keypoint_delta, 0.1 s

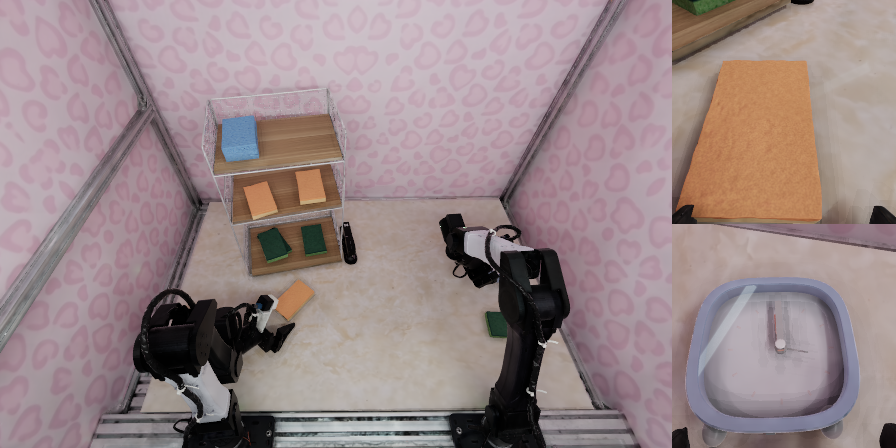R 441 842 532, 68 71 16, 22 0 -97, 92. L -163 876 390, 61 43 67, 76 -6 -65, 84. Camera 894, -1 77 64, 100 1 0

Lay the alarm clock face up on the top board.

R512514506497501506501501497 L500502512499496511487486512
